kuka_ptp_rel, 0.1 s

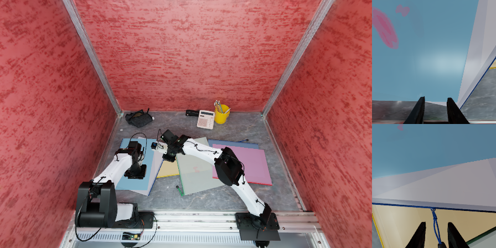R joints 53 138 118 -43 -10 -24, 324 167 58, 14 44 -89, 98 -21 5, 25. L joints 0 77 44 -58 0 0, 196 301 61, -1 0 -100, -1 -100 0, 26. Camera -120 52 904, 64 0 -77, 1 -100 1

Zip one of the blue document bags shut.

R: PTP_REL {A1 -0.03, A2 -0.02, A3 -1.07, A4 1.03, A5 -0.30, A6 -0.55}
R: GRIP(24.1)
L: PTP_REL {A1 0.05, A2 0.35, A3 -0.91, A4 1.52, A5 0.00, A6 0.04}
L: GRIP(25.7)
